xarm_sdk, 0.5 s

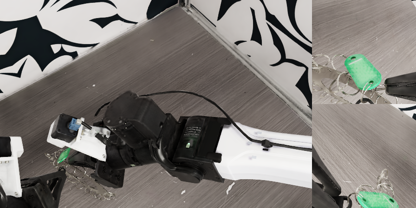R 381 -5 219, 54 66 -52, 76 -65 -4, 2. L 374 42 212, 39 -70 -60, -53 -70 48, 17. Camera 136 -4 753, 41 -30 -86, -59 -81 0
right.set_servo_cartesian([380.5, -5.0, 218.8, -176.1, -58.3, 46.2])
right.set_gripper_position(16)
left.set_servo_cartesian([373.9, 41.9, 212.5, 141.6, -39.8, -9.8])
left.set_gripper_position(154)

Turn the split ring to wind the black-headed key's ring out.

right.set_servo_cartesian([379.3, -4.4, 217.5, -175.6, -57.9, 46.3])
right.set_gripper_position(0)
left.set_servo_cartesian([376.6, 40.5, 219.5, 140.5, -40.9, -9.9])
left.set_gripper_position(7)
